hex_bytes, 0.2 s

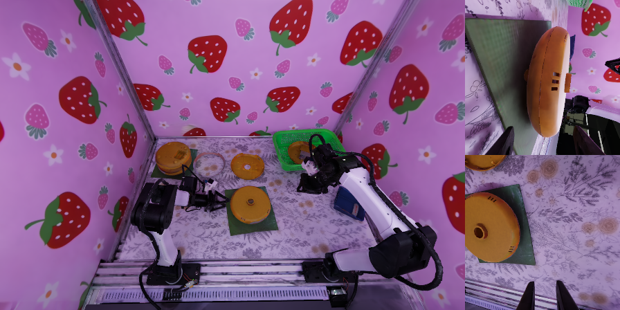R 285 688 387, -28 94 18, 96 28 0, 20. L -37 824 396, 95 31 4, 31 -95 -2, 57. Camera 874, 0 77 64, 100 0 0

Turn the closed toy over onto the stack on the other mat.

800800800800800800C948028008088087FD80760B
